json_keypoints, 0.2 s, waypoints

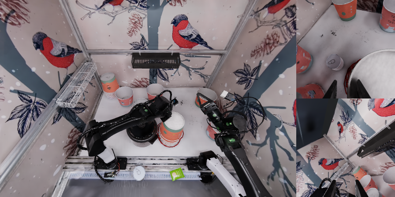R 226 -200 440, 77 52 36, 60 -42 -68, 27. L 255 -76 246, 48 -60 -64, -85 -50 -16, 27. Camera -152 55 849, 66 1 -75, 1 -100 0
{"right": {"points": [133.6, -262.7, 397.1, 212.3, -190.2, 456.2, 240.4, -209.8, 424.3]}, "left": {"points": [198.2, -3.9, 323.3, 235.6, -87.4, 242.2, 275.3, -63.8, 249.7]}}

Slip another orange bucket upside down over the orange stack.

{"right": {"points": [133.6, -262.7, 397.1, 212.1, -190.1, 456.4, 240.6, -209.9, 424.1]}, "left": {"points": [197.3, -4.5, 297.9, 232.6, -86.2, 214.0, 272.7, -63.1, 221.5]}}
